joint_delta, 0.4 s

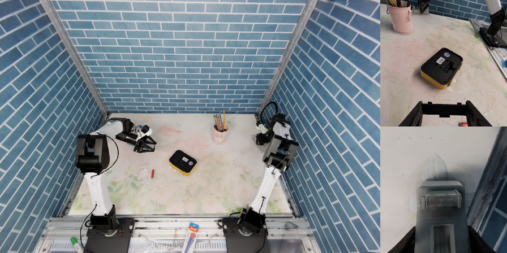R joints -27 142 121 -57 -7 -44, 480 -529 29, 24 3 -97, 30 -95 5, 62. L joints 0 122 93 -75 64 93, 364 149 146, -13 -90 -42, -98 5 20, 52. Camera -135 -42 899, 65 -1 -76, -1 -100 1

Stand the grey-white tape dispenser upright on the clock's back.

R534283264523518616478 L500500500500500500496
